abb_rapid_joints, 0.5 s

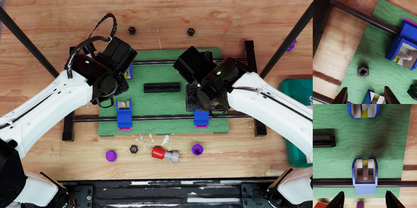R joints 44 93 71 -60 6 43, 246 -104 103, 17 1 -99, -1 -100 -1, 57. L joints -35 94 67 -53 -17 -58, 298 159 94, 31 13 -94, 43 -90 2, 46. Camera -7 3 846, 32 3 -95, -1 -100 -3
T_ROB_R: MoveAbsJ [43.5,93.1,70.5,-60.2,5.9,42.7], vmax, fine, tool0;
T_ROB_R: g_MoveTo 57.4;
T_ROB_L: MoveAbsJ [-34.8,93.8,67.5,-52.7,-16.9,-58.0], vmax, fine, tool0;
T_ROB_L: g_MoveTo 46.3;

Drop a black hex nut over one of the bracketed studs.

T_ROB_R: g_MoveTo 57.0;
T_ROB_L: MoveAbsJ [-34.8,94.1,66.7,-52.5,-17.9,-58.8], vmax, fine, tool0;
T_ROB_L: g_MoveTo 46.0;
